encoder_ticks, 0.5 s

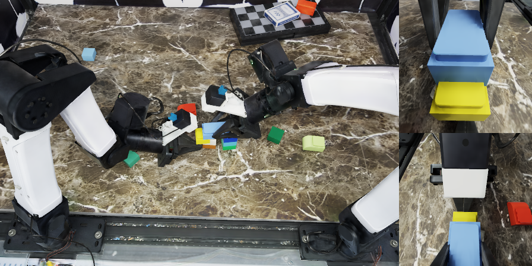R joints 33 92 49 -22 -42 -55, 224 -29 85, -8 74 -66, 99 11 0, 31. L joints -34 110 22 54 44 25, 215 18 17, 11 -91 -40, -99 -12 2, 0. Camera -152 -1 689, 52 2 -86, 3 -100 0
2422,3090,2608,1798,1566,1427,31,1662,3300,2293,2667,2548,2334,0

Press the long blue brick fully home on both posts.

2416,3100,2621,1781,1545,1405,0,1662,3300,2301,2667,2540,2334,0
